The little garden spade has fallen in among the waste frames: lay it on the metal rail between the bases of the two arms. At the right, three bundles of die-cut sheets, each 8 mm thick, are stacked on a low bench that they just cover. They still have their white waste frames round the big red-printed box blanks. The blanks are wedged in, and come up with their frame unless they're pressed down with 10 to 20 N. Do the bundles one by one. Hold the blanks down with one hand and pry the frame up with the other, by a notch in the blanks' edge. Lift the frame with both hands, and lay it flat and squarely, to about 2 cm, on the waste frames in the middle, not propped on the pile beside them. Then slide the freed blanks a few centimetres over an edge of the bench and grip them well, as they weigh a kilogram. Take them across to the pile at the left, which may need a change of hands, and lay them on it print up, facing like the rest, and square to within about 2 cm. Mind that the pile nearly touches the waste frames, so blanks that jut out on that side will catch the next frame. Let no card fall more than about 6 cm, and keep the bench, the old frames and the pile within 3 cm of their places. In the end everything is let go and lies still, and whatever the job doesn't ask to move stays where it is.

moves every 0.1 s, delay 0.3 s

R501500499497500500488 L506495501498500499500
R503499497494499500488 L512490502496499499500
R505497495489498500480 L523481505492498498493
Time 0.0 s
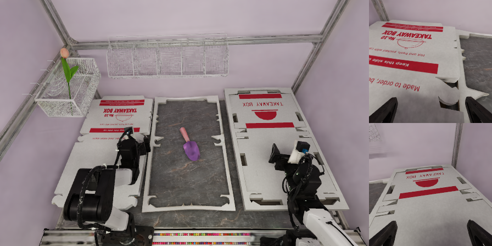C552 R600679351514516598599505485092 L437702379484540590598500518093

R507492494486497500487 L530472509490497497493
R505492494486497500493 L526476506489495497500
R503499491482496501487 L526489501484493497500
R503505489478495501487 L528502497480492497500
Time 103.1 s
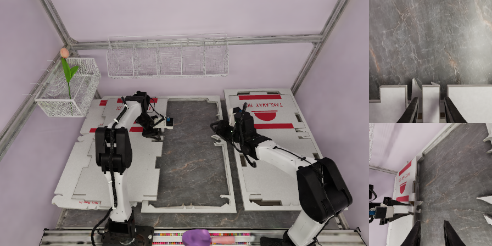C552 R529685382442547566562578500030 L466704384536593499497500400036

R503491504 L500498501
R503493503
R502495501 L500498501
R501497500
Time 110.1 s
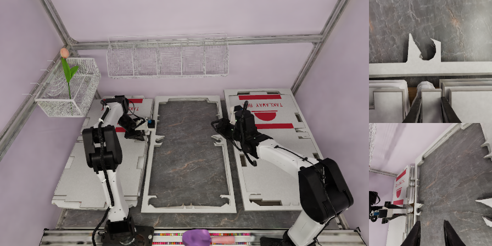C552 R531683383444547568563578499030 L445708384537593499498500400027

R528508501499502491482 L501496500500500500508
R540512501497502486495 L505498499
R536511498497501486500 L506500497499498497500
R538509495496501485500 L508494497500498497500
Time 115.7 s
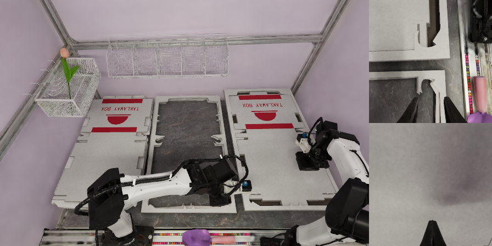C552 R618699335500600508600500500000 L539694307553585499497501400036

L555506493499497493500
L543504494499497493500
L538504494499498493500
L534503495499498494500
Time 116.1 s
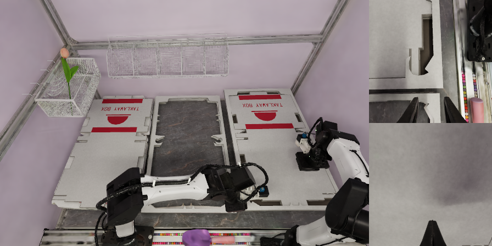C552 R618699335500600508600500500000 L554696302554584500498501400036

L535503496499498494500
L533504496499499494500
L527505495499499495500
L523505495499499495500
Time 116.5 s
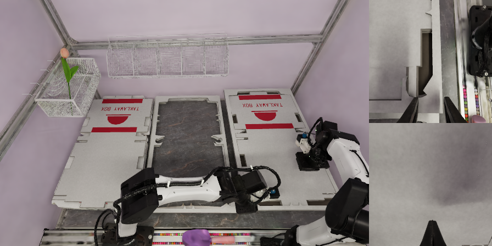C552 R618699335500600508600500500000 L561698302555584501499501400036

L522504495499499495500
L521504494499499495500
L522504494499499495500
L522505494499499495500
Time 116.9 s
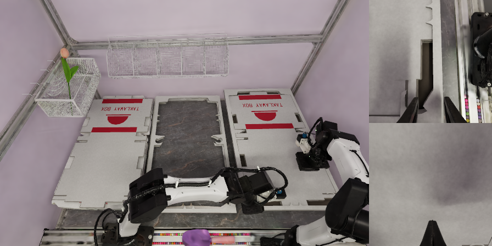C552 R618699335500600508600500499000 L567699302555583501500502400036

L520505494499499495500
L517504495499500496500
L515503495498500496500
L514502495498500495500
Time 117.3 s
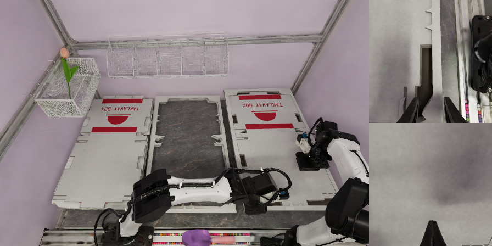C552 R618699335500600508600500499000 L569699301556583502500502400036

L512504495498500496500
L511505495498500496500
L511505495498500496500
L509502495499500497500
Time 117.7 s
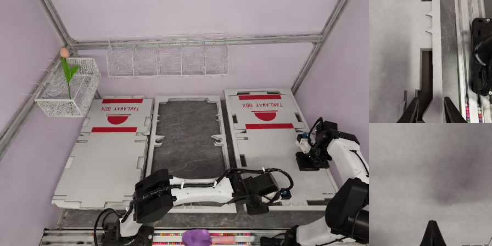C552 R618699335500600508600500499000 L571699301556583502500502400036

L506500496
L503499498
hold
hold
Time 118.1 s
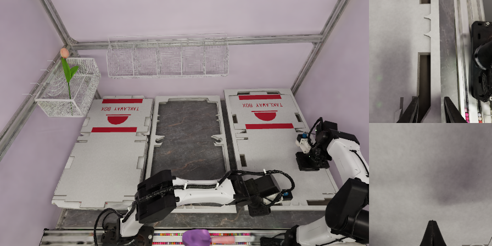C552 R618699335500600508600500499000 L573700301558582502501501400036

hold
L499501501
L499501501
hold
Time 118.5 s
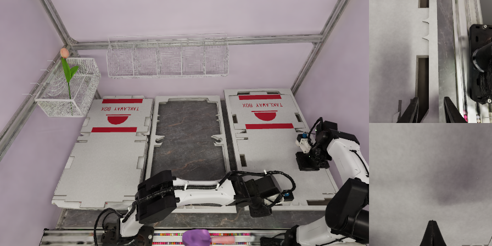C552 R618699335500600508600500499000 L574700300559581501501501400036

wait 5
R500504500 L500501500
R500507500 L501502500
R499514499500499501500 L504504498
R498520496498499501500 L507505498
R497522492496499502500 L509505498
R496521492495499502500 L509504497
R496521490494499503500 L507503497
R495520489493499503500 L506501497
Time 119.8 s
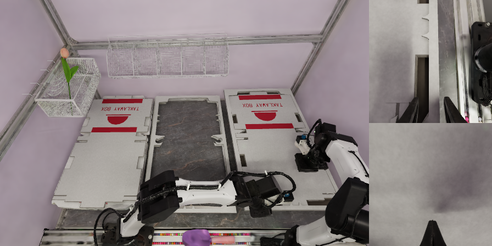C552 R618702335500600508600500499000 L575703300558582501500501400036

R496519490493499503500 L506499498
R496518490493499503500 L506499499500500497500
R496518490492499503500 L505500499
R495520488491499503500 L504501499
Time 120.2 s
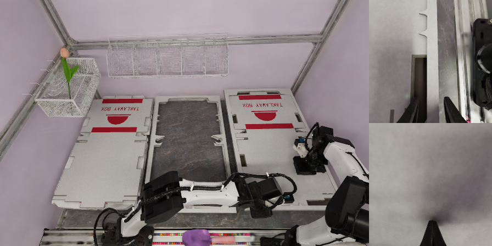C552 R618705333499600505600501499000 L575705299557582500500500400036

R495521488491499504500 L503501498
R495522486490499504500 L502503498
R495524485490499504500 L501504498
R494524485490499504500 L501504498
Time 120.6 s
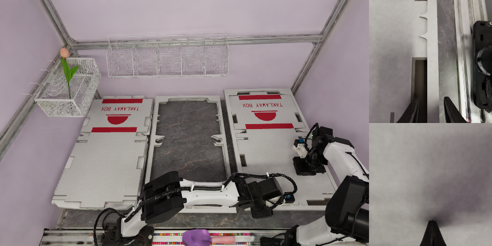C552 R617705333499600505600501499000 L576705300558582501500501400036

R494524485490499504500 L500505498
R494524485490499504500 L500505498
R494524485490499504500 L500505498
R494524485490499504500 L499504498
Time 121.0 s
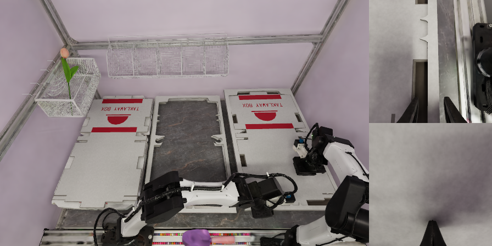C552 R617705333499600505600501499000 L577704300559581501500501400036

R494524485490499504500 L499503498
R494524485490499504500 L500502498
R494524485490499504500
R494524485490499504500
